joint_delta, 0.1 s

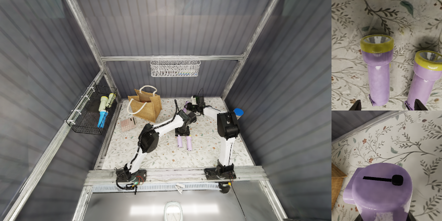R joints 10 120 84 -4 -21 30, 539 -140 95, 62 49 -61, 6 -81 -58, 35. L joints -55 127 114 -74 1 -55, 252 -60 93, 1 -5 -100, 0 -100 5, 52. Camera -133 62 875, 63 0 -77, -2 -100 -1

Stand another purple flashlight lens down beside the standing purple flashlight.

R510553511728462263484 L500506513469492491499
